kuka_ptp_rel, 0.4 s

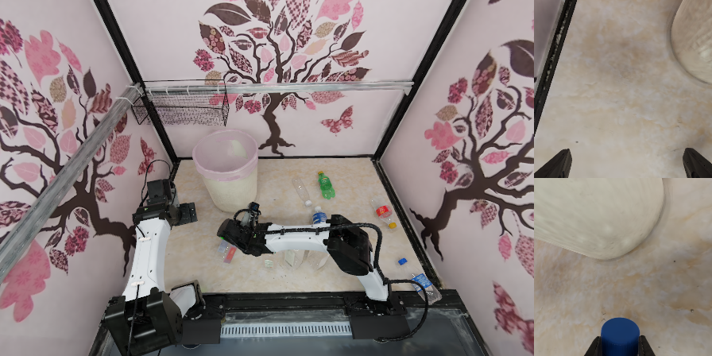R joints 72 122 90 -22 36 78, 257 163 114, 71 28 -65, -11 -86 -49, 25. L joints 14 62 55 -52 1 0, 262 371 189, 50 13 -86, 25 -97 0, 83. Camera -153 53 868, 66 0 -75, -2 -100 -1

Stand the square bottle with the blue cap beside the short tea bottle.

R: PTP_REL {A1 5.41, A2 -1.13, A3 -5.46, A4 9.53, A5 11.32, A6 -13.70}
R: GRIP(20.9)
L: GRIP(84.1)
